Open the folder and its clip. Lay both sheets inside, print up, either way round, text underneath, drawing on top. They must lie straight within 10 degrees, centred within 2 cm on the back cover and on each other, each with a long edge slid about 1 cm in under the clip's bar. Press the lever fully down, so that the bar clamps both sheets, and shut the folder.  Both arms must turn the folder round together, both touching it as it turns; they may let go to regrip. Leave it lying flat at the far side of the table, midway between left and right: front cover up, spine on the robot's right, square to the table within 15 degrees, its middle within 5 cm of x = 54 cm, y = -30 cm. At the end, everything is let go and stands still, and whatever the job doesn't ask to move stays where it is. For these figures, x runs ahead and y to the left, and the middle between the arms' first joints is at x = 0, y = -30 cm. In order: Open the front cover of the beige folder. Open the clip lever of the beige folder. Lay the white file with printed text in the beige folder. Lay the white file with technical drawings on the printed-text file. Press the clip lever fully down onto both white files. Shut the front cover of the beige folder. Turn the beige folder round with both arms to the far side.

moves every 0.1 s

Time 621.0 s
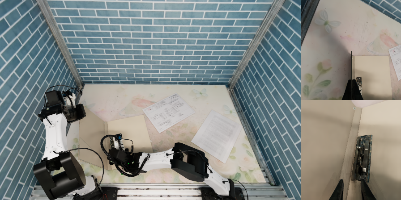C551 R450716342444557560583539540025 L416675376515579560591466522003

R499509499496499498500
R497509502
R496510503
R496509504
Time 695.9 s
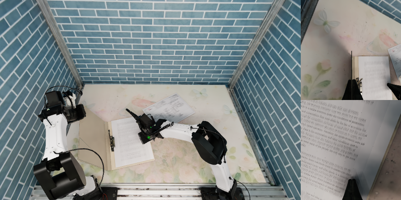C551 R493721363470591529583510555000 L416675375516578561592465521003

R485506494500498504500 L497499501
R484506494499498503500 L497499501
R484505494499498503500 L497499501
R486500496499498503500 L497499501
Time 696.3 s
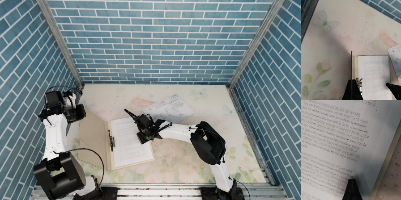C551 R491721364470591530583510555000 L416675375516578561592465521003

R488495496498498503500 L497499501
R490486498498498503500 L497499501
R490478500499498503500 L497499501
R496466504499497503500 L497499501
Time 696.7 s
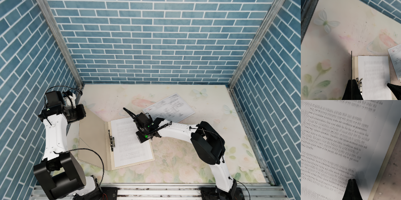C551 R490718364471591529583509554000 L416675375516578561592465521003

R504457507499497503500 L498499501
R503463504499497504500 L498499501
R501470502500497505500 L497499501
R496477498500497506500 L497499501
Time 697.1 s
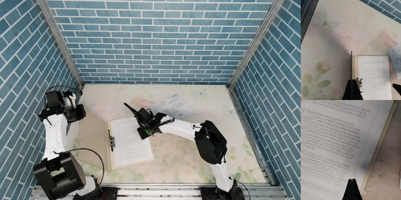C551 R493713366473592528584508554000 L416675375516578561592465521003

R492481497501496506500 L497499501
R491481498501496507500 L497499501
R490480499501496507500 L498499501
R491481500502497507500 L497499501
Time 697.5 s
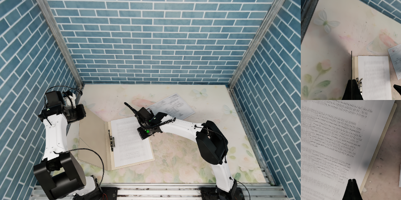C551 R493711365471592527583510555000 L416675375516578561592465521003

R492486501502498505500 L497499501
R494493501501499504500 L497499501
R496499502 L497499501
R497501502 L497499501
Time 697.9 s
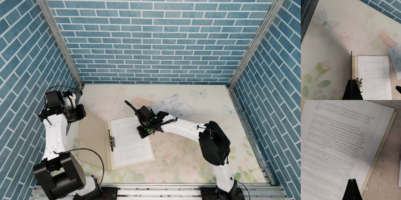C551 R491708365467590528582512556000 L416675375516578561592465521003

R499502501 L497499501
R500502501 L497499501
R500502501 L497499501
R501503500 L497499501
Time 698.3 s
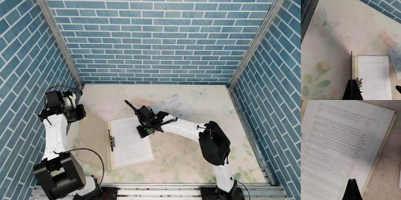C551 R491707365467590528582513556000 L416675375516578561592465521003

R501503500 L497499501
R501503500 L497499501
R501503500 L497499501
R501503499 L497499501
R501503499 L497499501
R501503499 L497499501
R501503499 L497499501
R501502499 L497499501
R501503499 L497499501
R501503500 L497499501
R508502505499508498540 L497499501
R515502509498516498540 L497499501
R521501513498522497540 L497500501
R526501517497526496540 L497499501
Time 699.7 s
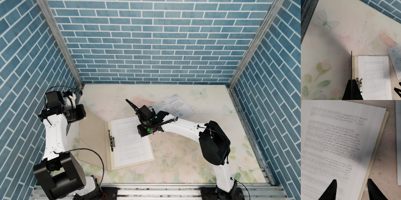C551 R493708367470590530587514547055 L416675375516578561592465521003

R529500518497528496538 L497499501
R528499519497529496520 L497500501
R528499519498530496500 L497500501
R528500518498530495500 L497500501
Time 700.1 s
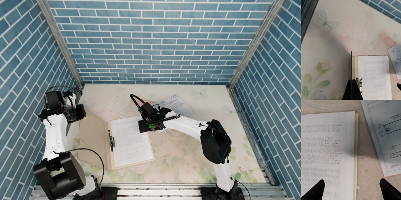C551 R500706372479591535596514522084 L416675375516578561592465521003

R529503517497530495500 L498500501
R530506517496530494500 L497500501
R532506517496530494500 L497500501
R532505516496530493500 L497499501
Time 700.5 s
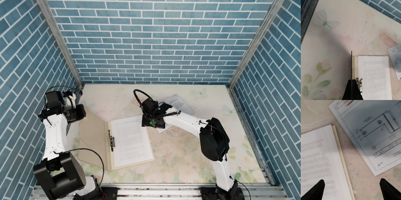C551 R506706378489593536599514495084 L416675375516578561592465521003

R533505514496529493500 L497499501
R533505514496529493500 L497500501
R534506513495529493500 L497500501
R534505513495529492500 L497499501
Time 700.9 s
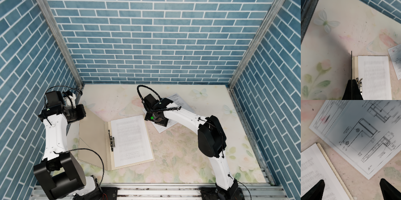C551 R512705384499594535594512469084 L416675375516578561592465521003

R535506512495529492500 L497500501
R536506510495529492500 L497499501
R541508511495529491500 L497500501
R544509514495529491500 L497499501
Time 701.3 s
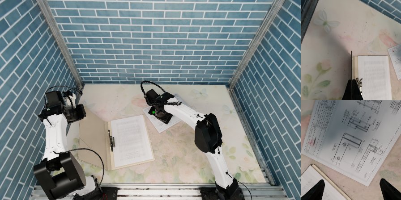C551 R520705390508595531582511444084 L416675375516578561592465521003

R548511516495528491500 L497500501
R547513515494525491500 L497500501
R542512511494521491500 L497500501
R536511508495517492500 L497500501
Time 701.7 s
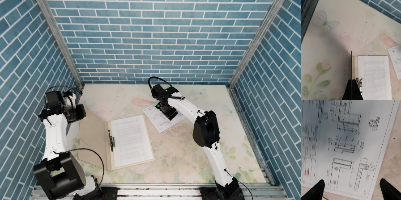C551 R530708397516595525567508426084 L416675375516578561592465521003

R531509503495513492500 L497500501
R527508501495511492500 L497500501
R524507500496509492500 L498500501
R522508499496508492500 L497499501
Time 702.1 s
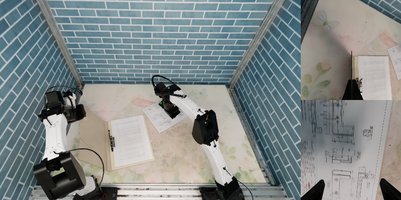C551 R535708400519596522559507420084 L416675375516578561592465521003

R522508498495507492500 L497500501
R521508499496506492500 L497500501
R521508499496506492500 L497499501
R521508497495506492500 L497499501
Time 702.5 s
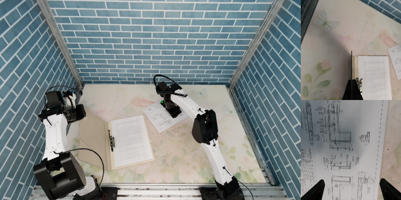C551 R537709402520596521555506417084 L416675375516578561592465521003

R518507497496504493500 L497500501
R516506495496503493500 L497499501
R514506493496502493500 L497500501
R513506492496502493500 L497499501
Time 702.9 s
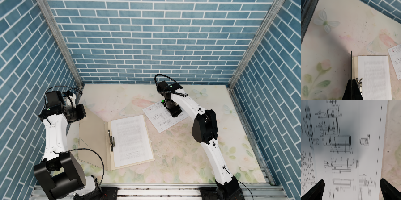C551 R538709403521596520554506416084 L416675375516578561592465521003

R513506492496502493500 L497500501
R513506492496502493500 L497499501
R512506493496501493500 L497500501
R509506494497501495500 L497500501
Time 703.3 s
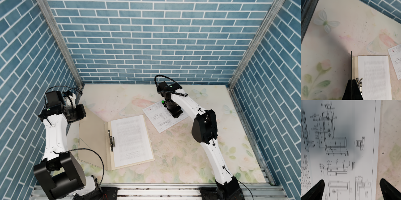C551 R541710401525595518553502415084 L416675375516578561592465521003

R506505497498501496500 L497499501
R503501499 L497500501
L497499501
R499498501 L497500501
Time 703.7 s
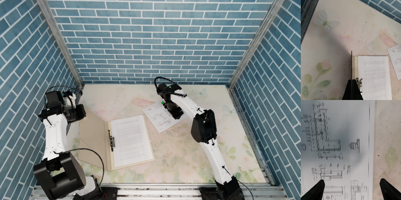C551 R542712400528595515552498415084 L416675375516578561592465521003

R498497502 L497500501
R498497502 L497499501
R498498502 L497500501
R498498502 L497500501
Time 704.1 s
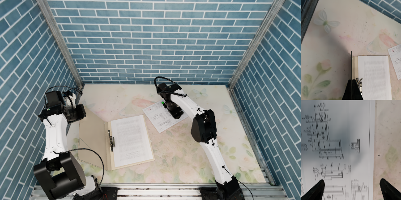C551 R542711401528595516552499415084 L416675375516578561592465521003

R498498501 L497499501
L497500501
L497500501
L497500501
R501511501 L497500501
R502521502 L497499501
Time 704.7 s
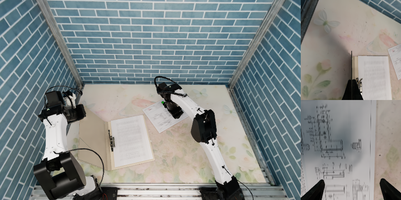C551 R542712401528595516552499415084 L416675375516578561592465521003

R503528503 L497499501
R502528506 L497499501
R500523505501499502500 L497499501
R500521502500499502500 L497500501
